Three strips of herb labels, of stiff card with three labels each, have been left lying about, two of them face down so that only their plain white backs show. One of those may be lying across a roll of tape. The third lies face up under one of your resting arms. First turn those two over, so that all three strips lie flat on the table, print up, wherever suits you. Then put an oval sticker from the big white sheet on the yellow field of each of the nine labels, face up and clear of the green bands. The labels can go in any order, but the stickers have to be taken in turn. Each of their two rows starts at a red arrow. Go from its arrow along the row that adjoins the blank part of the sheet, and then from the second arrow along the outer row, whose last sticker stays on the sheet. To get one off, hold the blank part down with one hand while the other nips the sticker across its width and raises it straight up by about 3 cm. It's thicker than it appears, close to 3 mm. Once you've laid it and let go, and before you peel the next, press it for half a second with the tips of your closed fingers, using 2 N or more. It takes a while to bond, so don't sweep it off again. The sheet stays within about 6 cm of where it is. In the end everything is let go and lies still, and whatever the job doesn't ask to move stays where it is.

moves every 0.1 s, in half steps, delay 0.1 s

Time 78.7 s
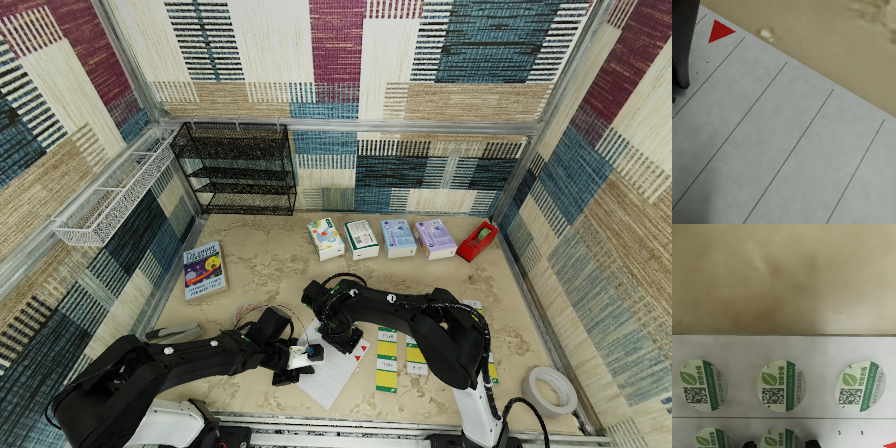C546 R500708332499600498581500441022 L484706316565576495494499400000

R504508501 L487514496497496508500
R501506501499502499486 L487514496497496508500
R501504499499502499486 L487514496497496508500
R503490497499500499492 L487514496497496508500
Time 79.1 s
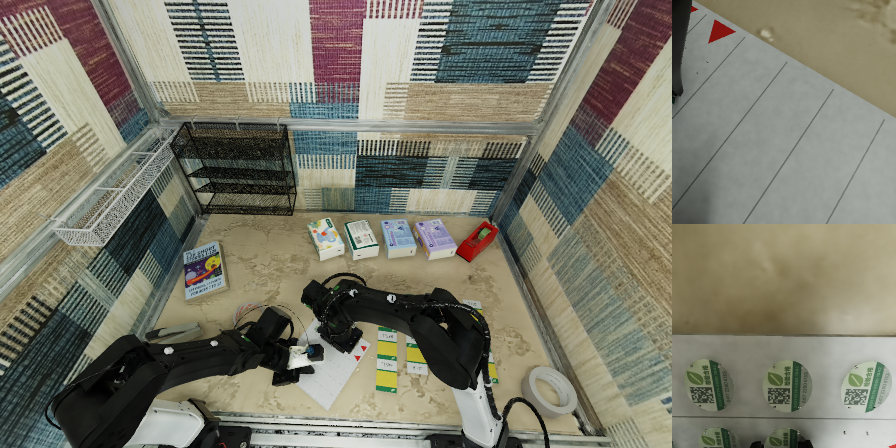C546 R500708332499600499580500441014 L484706316565576496494499400000

R503478497 L489512497496496507500
R503454497 L487512496496496507500
R500430500 L487512496496496507500
R499420501500500500505 L487514496497496508500
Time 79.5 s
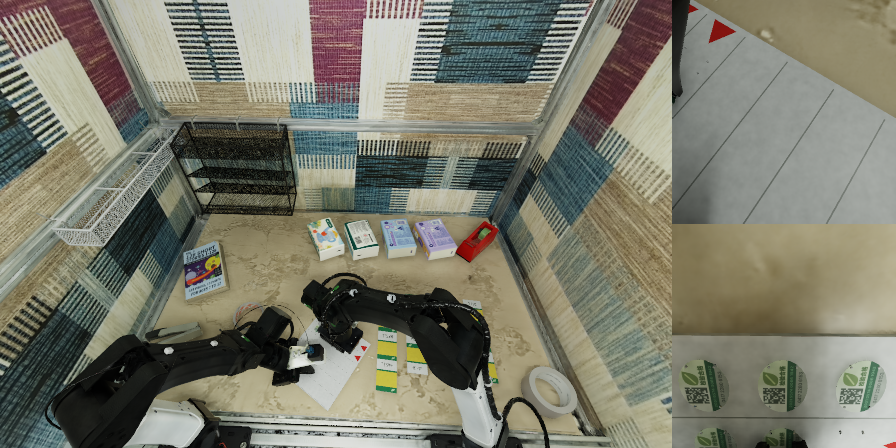C546 R501707332500600498580499440012 L484706316565576496494499400000

R497416503 L487514496497496508500
R527430499500496503500 L487514496497496508500
R555440497500490503500 L489512494496498507500
R576446498501486504500 L489512494496498507500
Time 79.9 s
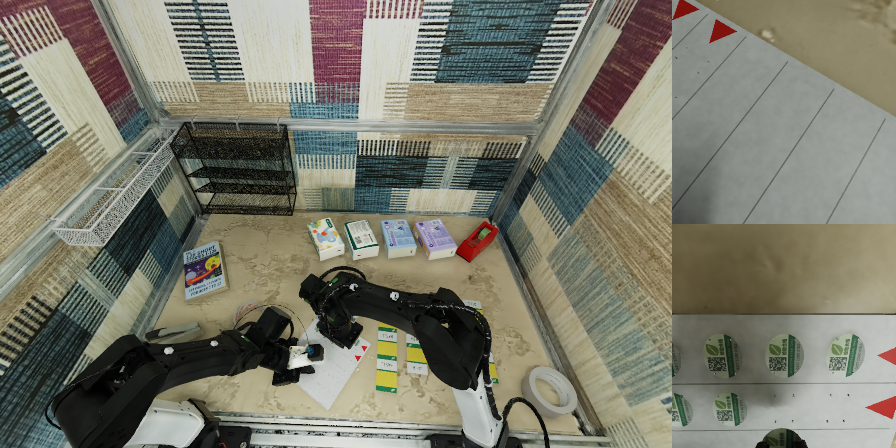C546 R501701332501600498581497441012 L484706316565576496494500400000

R586448503501484504500 L489512494496498507500
R585454507503482506500 L489512494496498507500
R581460505503478509500 L489512494496498507500
R578462505503476509500 L489512494496498507500
